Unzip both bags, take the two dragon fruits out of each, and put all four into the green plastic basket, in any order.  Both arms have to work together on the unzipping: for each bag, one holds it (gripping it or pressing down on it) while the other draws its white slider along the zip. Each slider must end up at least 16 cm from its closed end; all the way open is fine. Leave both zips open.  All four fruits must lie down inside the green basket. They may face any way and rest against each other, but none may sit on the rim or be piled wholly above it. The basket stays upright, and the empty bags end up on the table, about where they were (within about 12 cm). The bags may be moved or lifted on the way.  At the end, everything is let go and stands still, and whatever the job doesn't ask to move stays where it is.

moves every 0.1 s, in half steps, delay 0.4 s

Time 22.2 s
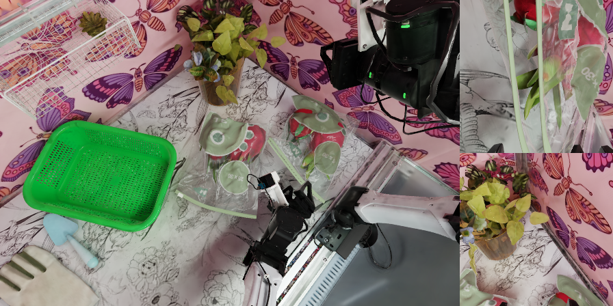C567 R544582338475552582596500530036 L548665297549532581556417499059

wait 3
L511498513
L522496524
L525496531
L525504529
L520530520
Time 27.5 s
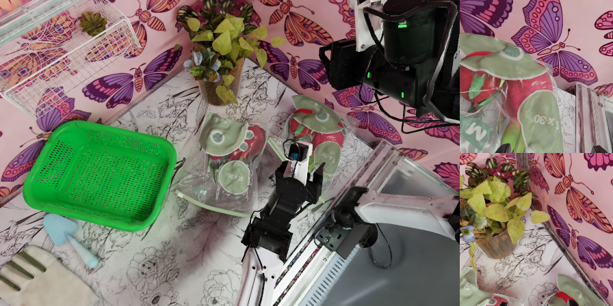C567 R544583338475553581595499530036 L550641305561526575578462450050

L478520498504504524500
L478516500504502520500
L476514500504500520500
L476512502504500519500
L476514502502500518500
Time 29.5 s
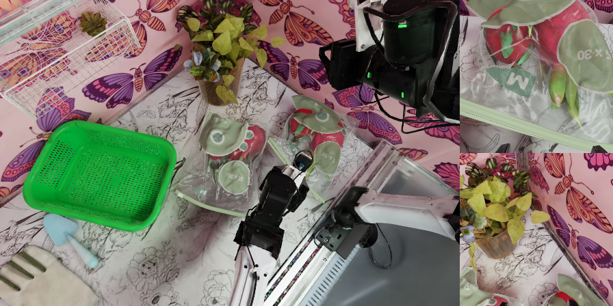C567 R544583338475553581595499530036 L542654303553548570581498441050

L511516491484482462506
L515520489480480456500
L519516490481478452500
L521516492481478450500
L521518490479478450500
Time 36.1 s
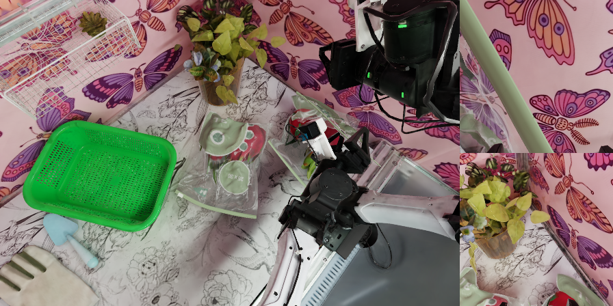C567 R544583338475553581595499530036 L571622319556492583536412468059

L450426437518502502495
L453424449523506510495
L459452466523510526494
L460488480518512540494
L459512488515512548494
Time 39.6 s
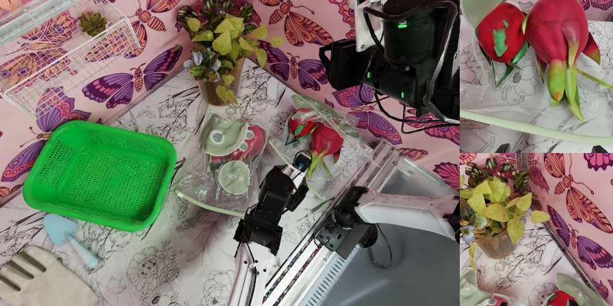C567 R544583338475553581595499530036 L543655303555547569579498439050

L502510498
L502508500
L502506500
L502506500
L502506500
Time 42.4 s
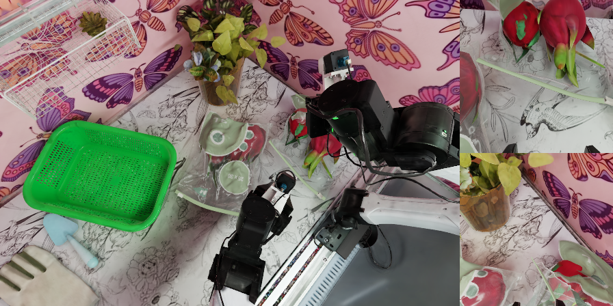C567 R542611329483557580597495524021 L528644287550549571582498443041

R502570480505520509500 L421474446500470500500
R504564484505520507500 L421478446498470500500
R507560489505520507500 L419480446498470500500
R519530510506516505500 L421482446498472500500
R529504529506512505500 L421486444498472500500
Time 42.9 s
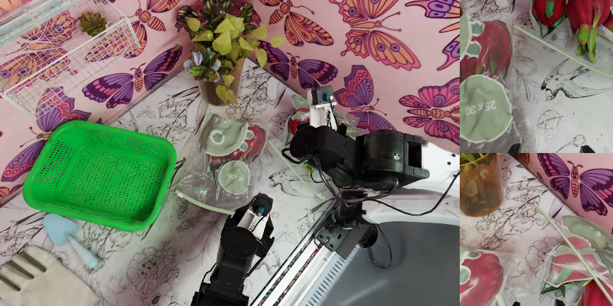C567 R542627324488557581598497517021 L515642276539550577590498456036

R539472548506508505500 L421488442498472500500
R543458557 L424490440496472500500
R536460558503494494500 L424490440496472500500
R526464557499488492500 L424490440496472500500
R518468558499484492500 L424496438494472499500
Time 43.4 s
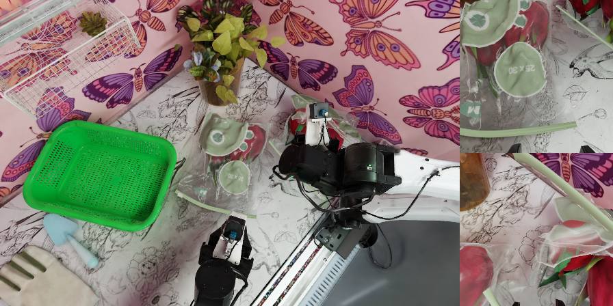C567 R545636324494556583600500507021 L501640266525551582596498472036

R510468559499482494500 L424498436494472499500
R504468561500480498500 L426500436492472499500
R502466562502480500500 L426502436492472501500
R500470564504480500500 L428502435492474501500
R499470566504480500500 L428504433492474501500
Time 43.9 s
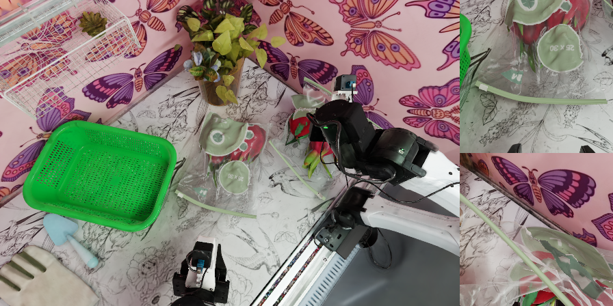C567 R557630337501556583600500499021 L487638256511551585599498488036

R478474522506482501500 L430506433492474499500
R456476479506484503500 L432506433492476499500
R451496447502492504530 L459508452492486499500
R474512437497510506530 L483508468492496499500
R504540440489532509516 L506508484494504499500
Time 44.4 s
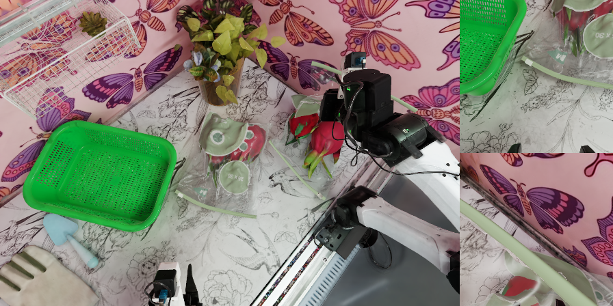C567 R563628348501558582600499500021 L472637245495552585600498507036

R518562443481544508500 L509504489
R528574444479550508500 L507500493
R532576443479554508500 L505498492
R532578441479554508500 L505498494
R534576441481556508500 L504496496
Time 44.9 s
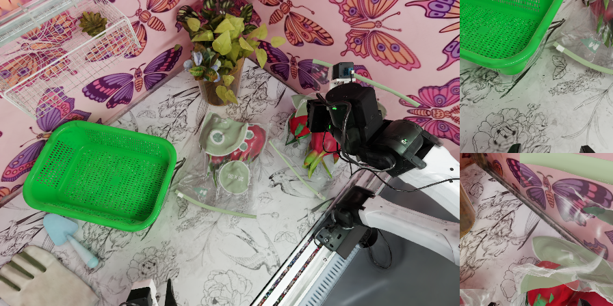C567 R554628339494558581600503505050 L463638238486555582598499517036

R534572441481556508500
R534570439483554506500
R532564441485550507500
R531556447485546505500
R531544453487540505500
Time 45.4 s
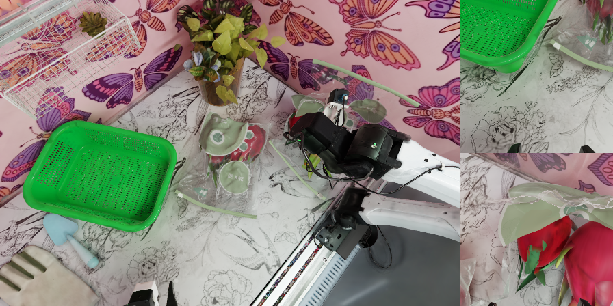C567 R555642328509570571597508479050 L464638237488555582599499515036

R526530464490528501500
R523528468490522499500
R523526470490518497500
R521526470489516493500
R521524472489514493500
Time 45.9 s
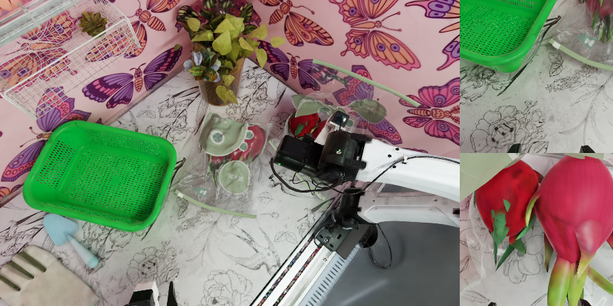C567 R556653320521577560588512454050 L465638237488556582599499515036

R523520474491512491500
R523518474491510491500
R523518474491510491500
R522518476491510489500
R524512480491506487500
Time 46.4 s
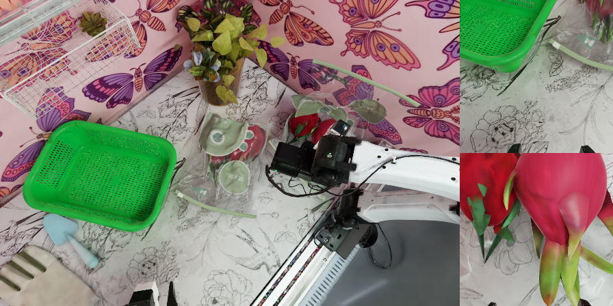C567 R556657316524580555582514445050 L465638237488556582599499515036

R524508482493504487500
R523504486495502487500
R525502486495500485500
R525502488495500485500
R525502488495500485500
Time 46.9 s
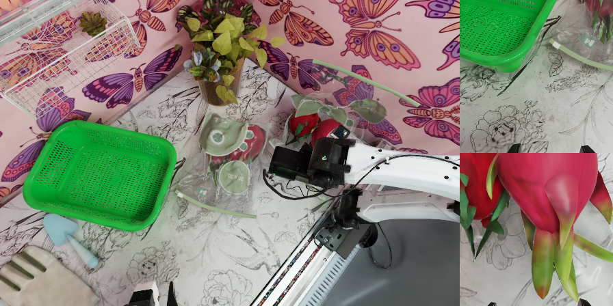C567 R556660314525582551579514440050 L465638237488556582599499515036

R521502490495500487500
R517500492497500490500
R511500495497500494500
R506500497
hold
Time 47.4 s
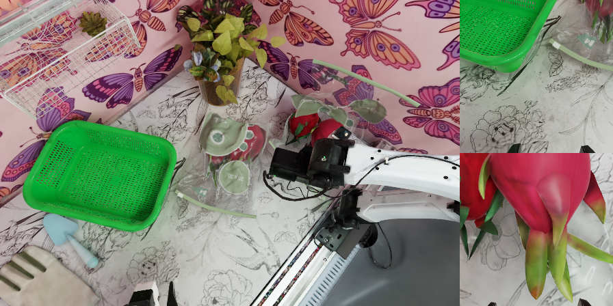C567 R557660313527582551579512439050 L465638237488556582599499515036

hold
hold
hold
R505524513498498504500
R512546523493498505500
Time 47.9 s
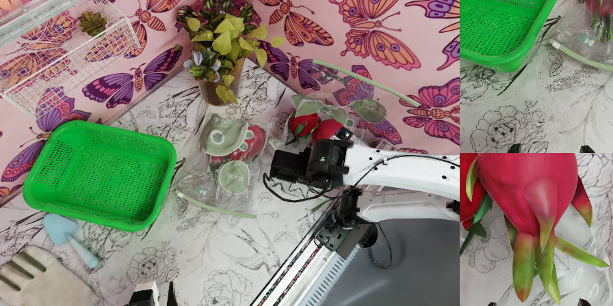C567 R559660312530582549579508439050 L465638237488556582599499515036

R511560531491496509500
R498558536492492515500
R482552534498488516500
R479546532503488514500
R475540530505490513500
R479538530505492511500
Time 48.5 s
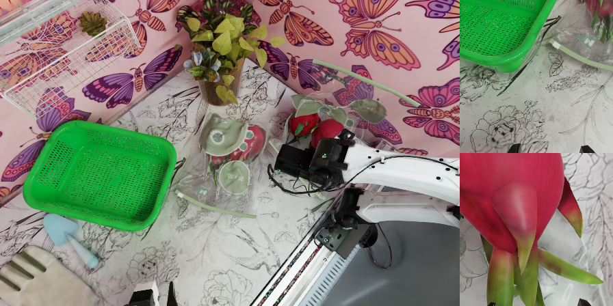C567 R565668314533584544577503436050 L465638237488556582599499515036

R481534528505494509500
R481528526507494509500
R479514524507494509500
R480504520507496509500
R482498518507498509493
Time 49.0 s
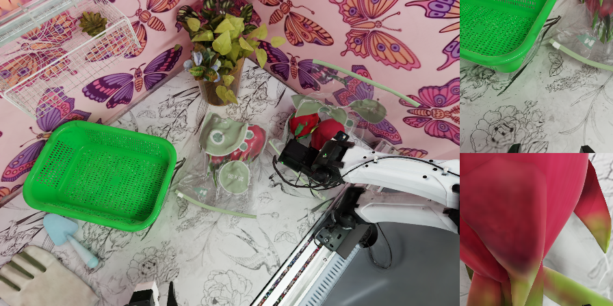C567 R566678317529586542579503438050 L465638237488556582599499515036

R486498515505498507493
R489498513504498504486
R489498511504498504486
R491498509504498504486
R493498505502498502486
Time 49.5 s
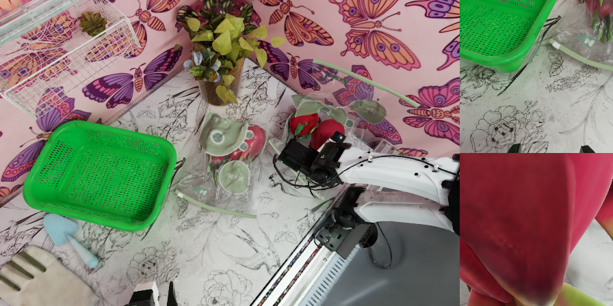C567 R565681318527586544579506439046 L465638237488556582599499515036

R496498504502500502486
R498500502500500500487
R500500500500500500490
R500500500500500500491
R500500500500500500492
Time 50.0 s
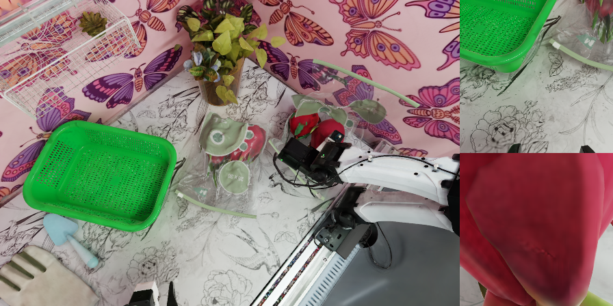C567 R564681320525586545580508440020 L465638237488556582599499515036

R500500500500500500495
R500500500500500500495
R493486489498500504490
R486472480493500505490
R477460466487500511490
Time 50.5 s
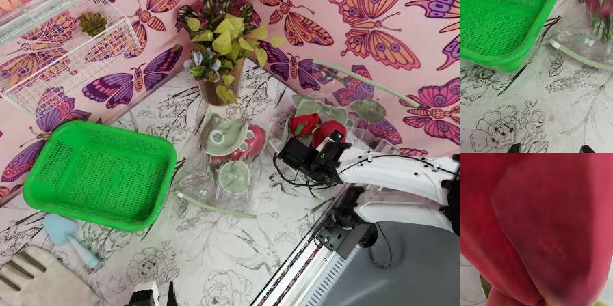C567 R563681320525586545580508440013 L465638237488555582599499515036

R470450459482500514490
R475442453485500511490
R481438448489498505490
R485430446496498500490
R491424449500498496490
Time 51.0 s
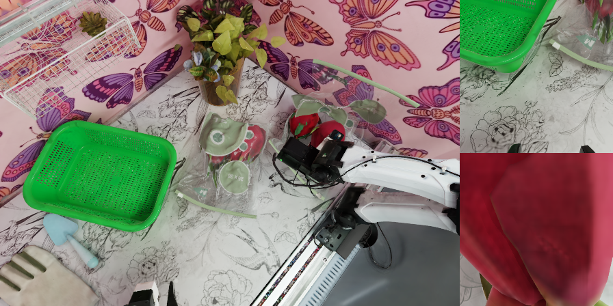C567 R561677317521588542580509441013 L465638237488555582599499515036

R499420454507496493490
R506418456511494489490
R518430466514486485490
R526440479516482483490
R531448487518478482490
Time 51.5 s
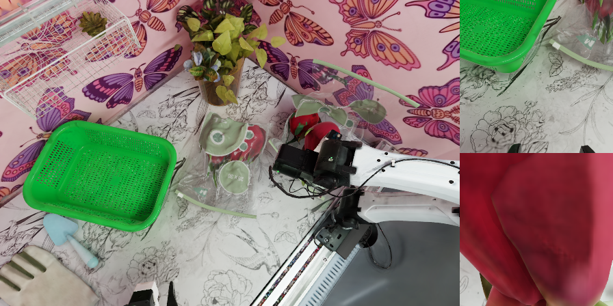C567 R553665308513591539584511447013 L465638237488555582599499515036

R527448491518474484490
R517448496520474486490
R512450499519474488490
R508452501521474488490
R508454501521474488490
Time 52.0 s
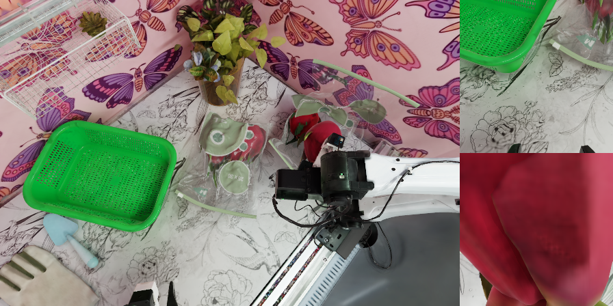C567 R552655301512589544592507461013 L465638237488555582599499515036

R487456505523478494490
R469458509522482500490
R444466515523492510490
R426474519520500518490
R412480519518494518490
